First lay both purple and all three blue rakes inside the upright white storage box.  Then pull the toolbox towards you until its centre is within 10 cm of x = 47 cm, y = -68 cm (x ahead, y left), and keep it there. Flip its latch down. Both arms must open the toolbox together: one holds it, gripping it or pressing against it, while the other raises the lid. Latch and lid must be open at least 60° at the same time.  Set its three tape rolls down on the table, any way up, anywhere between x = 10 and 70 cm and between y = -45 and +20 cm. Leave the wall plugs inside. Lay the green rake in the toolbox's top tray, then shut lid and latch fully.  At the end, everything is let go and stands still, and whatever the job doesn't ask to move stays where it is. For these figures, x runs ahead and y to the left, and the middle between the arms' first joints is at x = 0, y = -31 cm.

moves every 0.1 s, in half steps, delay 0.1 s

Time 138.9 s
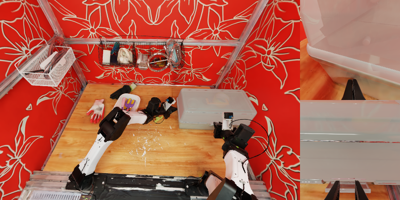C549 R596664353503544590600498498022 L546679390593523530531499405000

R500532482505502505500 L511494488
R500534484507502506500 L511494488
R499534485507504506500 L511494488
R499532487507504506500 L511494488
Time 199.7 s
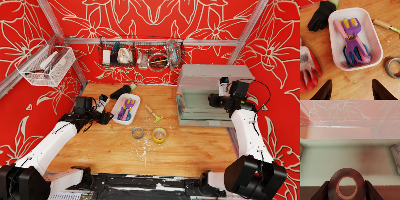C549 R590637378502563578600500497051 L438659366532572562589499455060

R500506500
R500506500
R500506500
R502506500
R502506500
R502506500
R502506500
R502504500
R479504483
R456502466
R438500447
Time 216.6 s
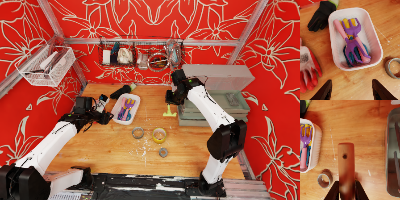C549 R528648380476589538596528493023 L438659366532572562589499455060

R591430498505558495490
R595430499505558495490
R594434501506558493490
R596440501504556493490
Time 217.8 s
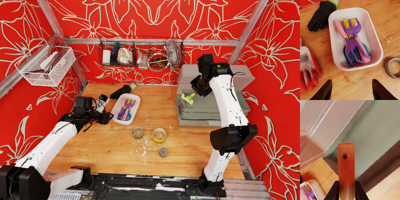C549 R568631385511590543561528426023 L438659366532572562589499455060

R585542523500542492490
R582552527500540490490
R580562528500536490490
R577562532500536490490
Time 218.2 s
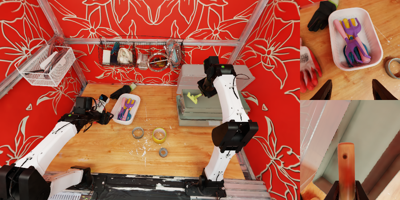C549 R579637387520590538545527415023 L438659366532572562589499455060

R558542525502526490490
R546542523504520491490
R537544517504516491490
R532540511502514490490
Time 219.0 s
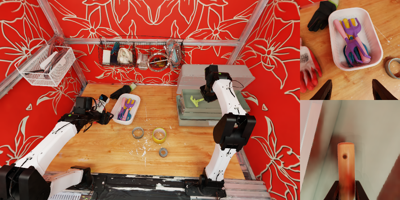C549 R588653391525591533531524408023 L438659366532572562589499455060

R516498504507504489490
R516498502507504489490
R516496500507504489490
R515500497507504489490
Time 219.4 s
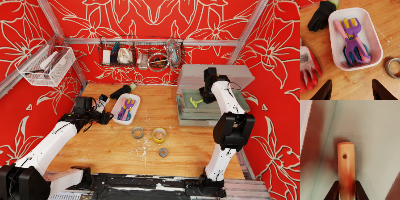C549 R588656392525591533531525408023 L438659366532572562589499455060

R515504495505504489490
R516504493502504490490
R516504493500504490490
R514504493498504489519
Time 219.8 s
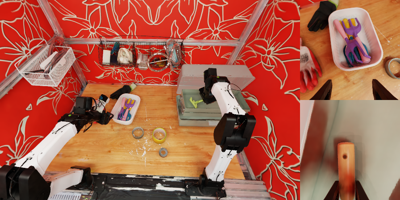C549 R589656392525590536531527409023 L438659366532572562589499455060

R514504491498504491519
R514504491498504491517
R514502491498504491500
R512502490498504491500
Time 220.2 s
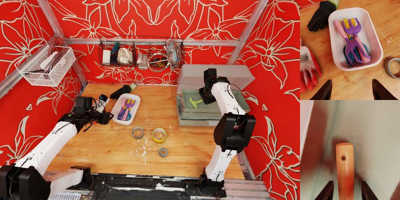C549 R589657392526590536531527409041 L438659366532572562589499455060

R510502492497502493500
R506502493
R501502494
R499502494
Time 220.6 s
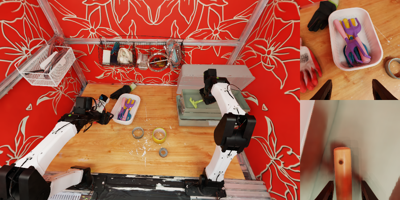C549 R591657392530589535531526409041 L438659366532572562589499455060

R499502496
R497502495
R497502497
R497502497
R497502497
R498500498
hold
R495472495
R490442490
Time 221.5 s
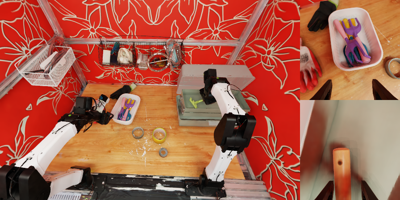C549 R591657391530589535531526408041 L438659366532572562589499455060

R496434481500494498500
R507438479503488495500
R510456476497474485500
R510458482495462478500
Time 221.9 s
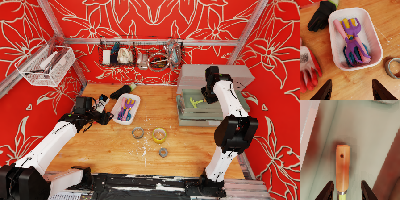C549 R590650387530590532533522408041 L438659366532572562589499455060

R515458487494456474460
R519460490492452472460
R520460492491450469481
R518458492491450469500
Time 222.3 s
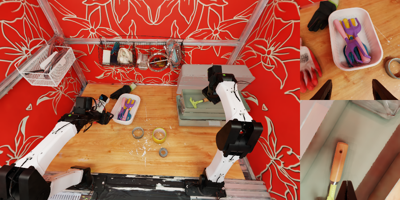C549 R591646383532589533553512416000 L438659366532572562589499455060

R518456494491448467500
R518454494493448468500
R518452494493448468500 L527502508505506497460
R518452494493448468500 L556504515508514492460
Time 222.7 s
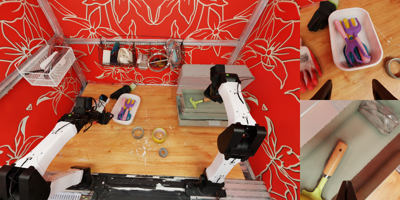C549 R593643381534587535571500429000 L438659366532572562589499455060

R517454496492448470500 L579508522511520488460
R517454496491448469500 L586514526511522486480
R517454496491448469500 L590510528512524482494
R515452497493448468500 L592504529515524481500
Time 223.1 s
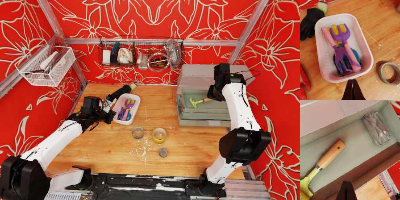C549 R595638378536585537586484452000 L449661369540568561584498446000

R515448499495446468500 L594500529517524481500
R515444499497446469500 L596500528517524481500
R514446501496448470500 L594498527517526479500
R511448505496446470500 L594498527517526479500
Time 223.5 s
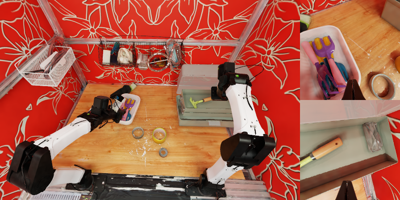C549 R597633375538583540592469477000 L463663372552562558577495436000

R508450508496446470500 L594496527517526479500
R506446510498444473500 L598492528517526479500
R506440512500444473500 L598486528519526478500
R505438513502444474500 L599476533522526476500
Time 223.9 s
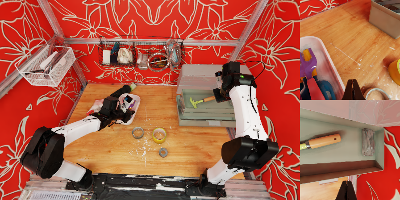C549 R599630373538582542590457503000 L477667375563556553568492427000

R502436517504442472500 L601470535524526477500
R502438519504442472500 L601468533522528476500
R501436523506442473500 L602472531522528476500
R500436529506442473500 L601476527519528478500
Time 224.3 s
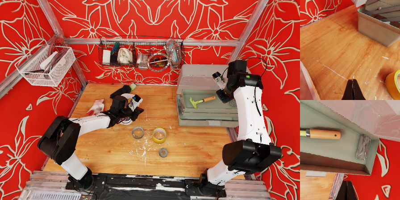C549 R601626372537581546580447527000 L491668380574547548558492419000

R499436533509440471500 L601480525519528478500
R498438536510440472500 L599480524519528478500
R496442544512440472500 L598482522519528478500
R497438551514440472500 L596484521519528478500
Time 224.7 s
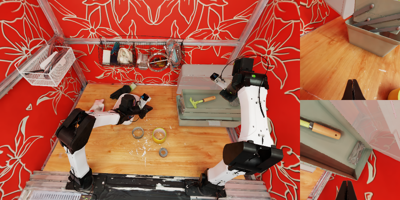C549 R602623373533579552564441549000 L505669384583538541546494412000

R494438564520440474500 L596488520517528479500
R494444574522440474500 L596492518517528481500
R491458594524440475500 L593504517514522485500
R488464610526438477500 L589514514511518488500
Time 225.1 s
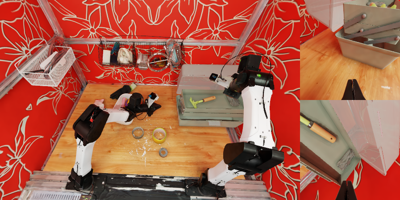C549 R602617377527574562542433562000 L519669389590528533535497406000

R486464624532438478500 L583528513506512491500
R485460624535440481500 L575534513504508493500
R486458599532454487500 L553528510501504494500
R486454589531460489500 L541520511
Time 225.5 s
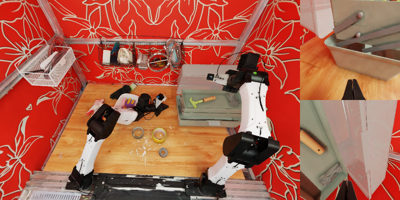C549 R601619390516569571520428566000 L532674391593524528529498404000

R488454579529466490500 L534512514
R489458575529468490500 L533508516
R491466568525472491500 L530512511
R493472560522478495500 L527516508
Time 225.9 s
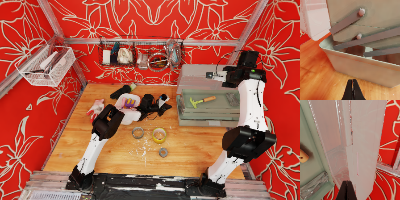C549 R600617398508564576508423563000 L537676392594522527528498404000

R496472554519484496500 L523516507
R497472551519488498500 L521516509
R497474549519490498500 L521516509
R496478546516492500500 L521518509
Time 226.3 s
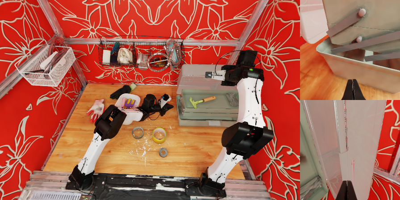C549 R600618403505562578504422562000 L540676393594521527528499404000

R496478546516492500500 L519520506
R497480542515492499500 L516522504
R498480536515492499500 L510522502
R497482532512492501500 L508522502
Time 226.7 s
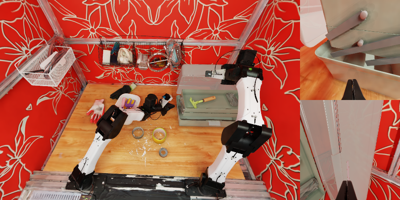C549 R601617405505561579504421561000 L542676394594521527528499404000

R495482530512492501500 L505520503
R495482530512492501500 L505520503
R493484529512492501500 L505520503
R496484528512494501500 L504518501
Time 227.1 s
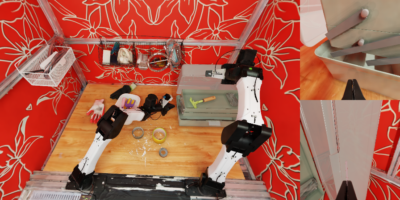C549 R601617405505561579503421561000 L542676394594521528528499404000

R496484528512494501500 L502512498
R497486524513496499500
R499486522513498499500
R502488519511500498500
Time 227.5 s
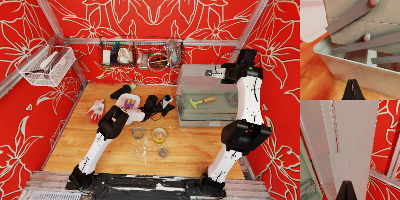C549 R600617407502560580503420560000 L542679394593523528529498404000

R503488515509500496500 L500496502
R502504502 L500496502
R497512487492502500500
R498514481491502502500
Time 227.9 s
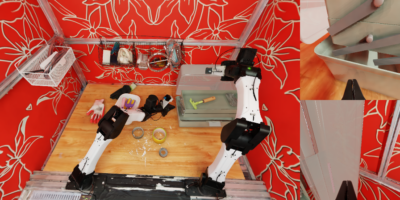C549 R600614411502553585501415553000 L543679394593522528529498404000

R498514481491502502500
R500510482491502502500
R500496484
R501490486
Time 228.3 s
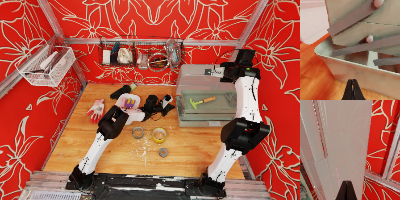C549 R600616411502556583501417556000 L543679394593522528529498404000

R501490488
R500490490
R502490492
R501492494
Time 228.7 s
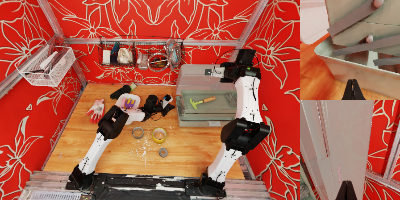C549 R600616410502557582502418557000 L543679394593522528529498404000

R503492497
R502494500
R502496502
R501496504
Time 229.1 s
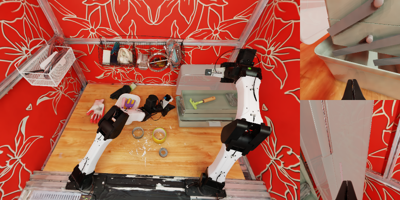C549 R600616409502557582502418557000 L543678394593522528529498404000

R501496504
R501496504
R501496504
R501496504
R501496504
R501496504
R501496504
R501496504
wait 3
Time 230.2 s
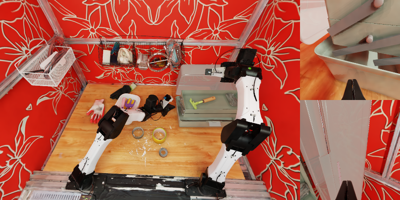C549 R600615409502556582502417556000 L543678394593522528529498404000

R500504500
R500504500
R500506500
R496510509500498500500 L502500490500498500500
R490514518500494500500 L504500480500496500500
R492524519 L509500477
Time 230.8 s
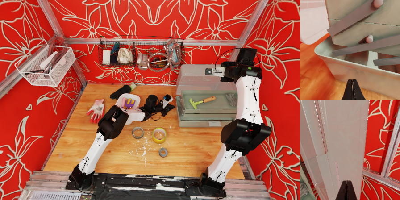C549 R600614409503555583501417555000 L543679394593522528529498404000

R492534517 L512500474
R492542508496496501500 L514490476
R490550498493496503500 L510486482
R488536479494496501500 L510486484
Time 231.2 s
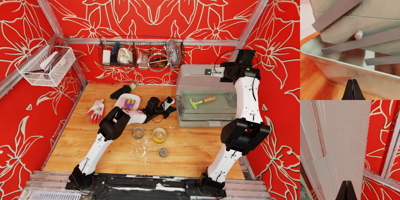C549 R600616411503555584501416555000 L545680391593523528529498404000

R489534459491496502500 L510484484
R489536446489496502500 L507484485
R491538441487496503500 L507482485
R491540441487494503500 L508480483
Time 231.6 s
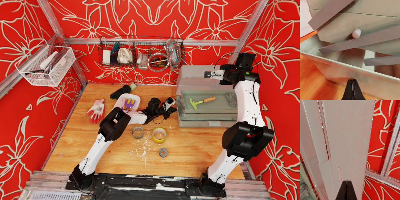C549 R599617407503553585500415553000 L546681390593524529531498405000

R490540442487494503500 L506480483
R490542442487494503500 L506480483
R492542443487494501500 L506480483
R492544443491494502500 L505476487
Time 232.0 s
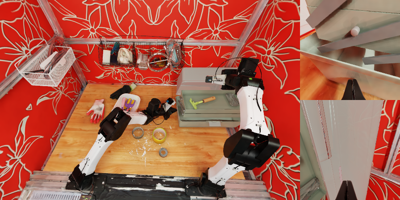C549 R599619398503554584501416554000 L546682389592525530531497405000

R492546443493494503500 L506470493
R492548445498494502500 L505470497505500497500
R491550447500494502500 L504472499505500497500
R491554451502494500500 L504476499505500497500
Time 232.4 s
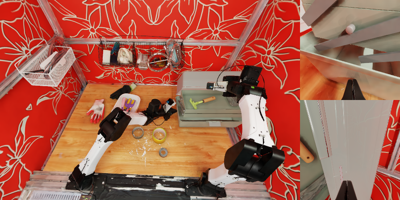C549 R599622390503554584501416554000 L546682388592525530532497405000

R490558453502494500500 L505480497505502497500
R491560457506494501500 L507484497505502497500
R491564459506492501500 L507486497
R492568463510492502500 L505486497
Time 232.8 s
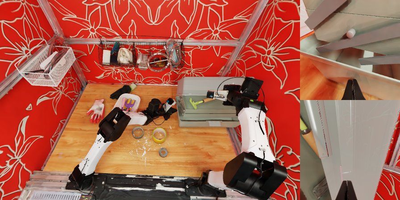C549 R599628381504550587501413550000 L546681389592525531532497405000

R491570467512492503500 L505486497
R490574471512492501500 L505486497
R490574473512492501500 L505490497
R491576477514492503500 L505494495
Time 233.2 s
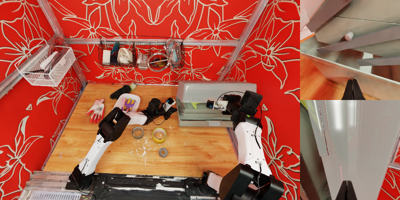C549 R599635374504542591501409542000 L546680389592524532533498406000

R493574478514494501500 L505500495
R492572482516494502500 L506502493
R491566484518494502500 L503506495
R491564486518494502500 L504506493
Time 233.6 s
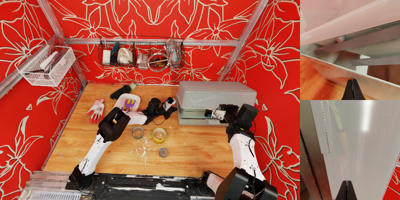C549 R599645370504534594500406534000 L546678389592523532533500406000

R493560486518494502500 L504508493
R492552490518494502500 L504508493
R492546492518494502500 L504508493
R489546493516494502500 L503508495
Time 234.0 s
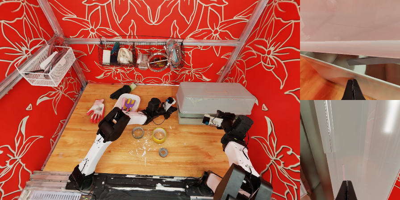C549 R599654367503526596500404526000 L546678389592522532533500406000

R491546494516496502500 L503508495
R491544494514496501500 L503508495
R493540494514496501500 L503508495
R493530494513496499500 L503508497
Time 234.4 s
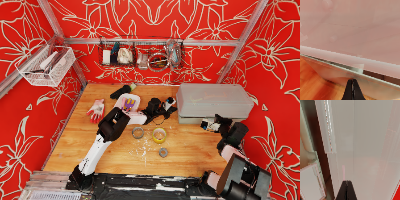C549 R599662366502521598501402521000 L546678389592522531532500405000

R493520494511496498500 L503508497
R492502482511496498540 L503508497
R491496467508498500540 L503508497
R489510446500498502536 L503508497
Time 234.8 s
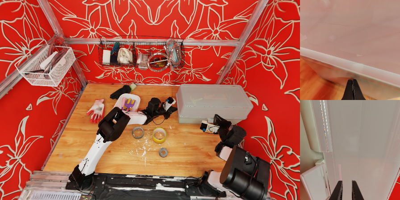C549 R599662365502512599498401512026 L546678389592522531532500405000

R488536434488500508511 L503508497
R486530452488498506506 L503508497
R483546474487494505500 L503508497
R484564490484494507500 L503508497
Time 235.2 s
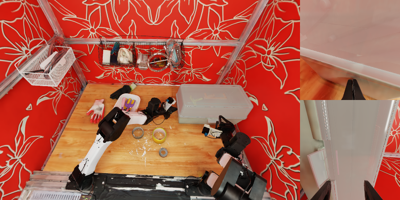C549 R599660358505510599498401510049 L546678389592522531532500405000

R485574495484494507500 L503508497
R487560495489496504500 L503508497
R491540496494496499500 L503508497
R491530496 L503508497
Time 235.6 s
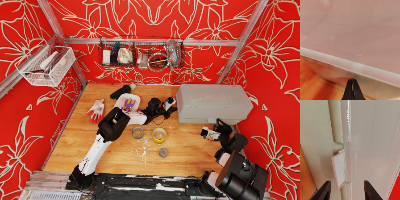C549 R599668358503517598502402517049 L546678389592522531532500405000

R491528496497496497500 L503508497
R489532495494498499500 L503508497
R489532495494498499500 L503508497
R489528493494498499500 L503508497
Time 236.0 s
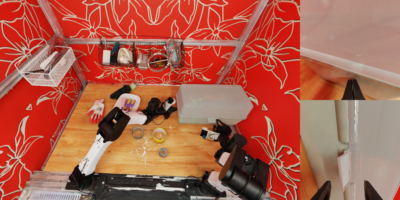C549 R599670358503518598501402518049 L546678389592522531532500405000

R490526492494498499500 L503508497
R492520492 L503508497
R492520492 L503508497
R490522492 L503508497
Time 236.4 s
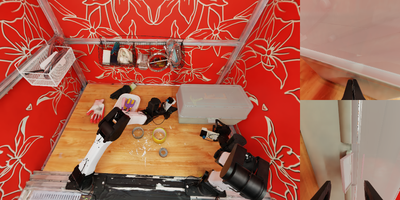C549 R599671358503518598501402518049 L546678389592522531532500405000

R490522492494498501500 L503508497
R492518492 L503508497
R495510497 L503508497
R496508499 L503508497
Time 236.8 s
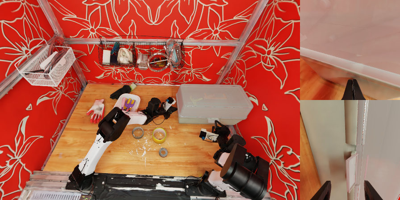C549 R598673357503519598500402519049 L546678389592522531532500405000

R496506499 L503508497
R496506499 L503508497
R498506498 L503508497
L503508497
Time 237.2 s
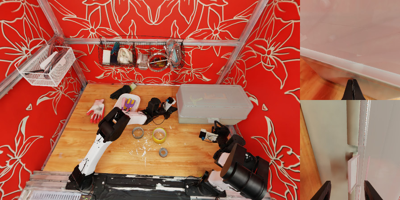C549 R598673357502520598500402520049 L546678389592522531532500405000

L503508497
L503508497
L503508497
R502498511 L508508492
R501496523502500500500 L511508486
R501490533 L511508486
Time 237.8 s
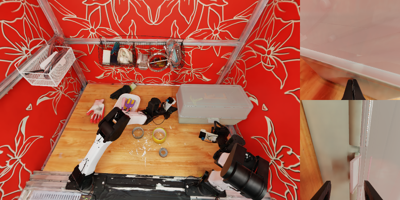C549 R598674357502521598501402521049 L546678389592522531532500405000

R507478541509502498500 L511508488
R515460532515506495500 L511508488
R518454522517506496500 L511508488
R515448514519506496500 L511508488
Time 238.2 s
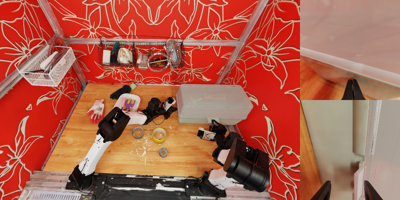C549 R596676361499523597502403523049 L546678389592522531532500405000

R512446511521504497500 L511508488
R512442509521504497500 L511508488
R511442505521504497500 L511508488
R510442502521504497500 L511508488
